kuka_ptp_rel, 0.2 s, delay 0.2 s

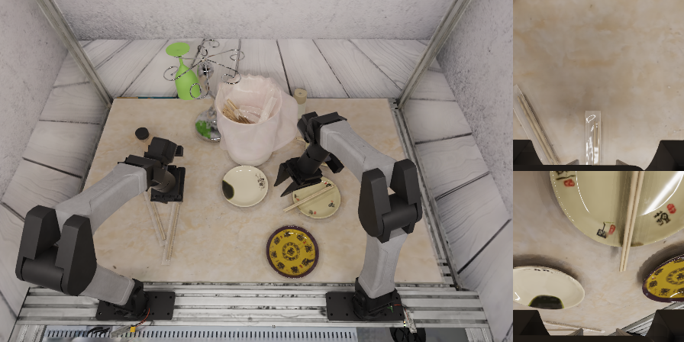R joints 19 115 92 -72 -25 80, 300 -85 113, -21 37 -91, -88 -47 1, 36. L joints -14 90 57 -39 -5 -13, 283 236 59, 31 0 -95, -2 -100 -1, 40. Camera -82 -18 866, 51 0 -86, 0 -100 0

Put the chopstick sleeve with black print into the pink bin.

R: GRIP(35.8)
L: PTP_REL {A1 0.74, A2 3.04, A3 -0.35, A4 3.99, A5 0.18, A6 0.36}
L: GRIP(39.8)
